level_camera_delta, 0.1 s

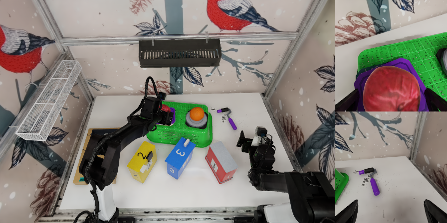R 385 761 469, 20 17 97, 98 -2 -20, 90. L -42 751 606, 32 60 73, 92 0 -39, 90. Camera 894, -2 78 63, 100 3 0

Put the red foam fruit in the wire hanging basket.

L502494504503500498466
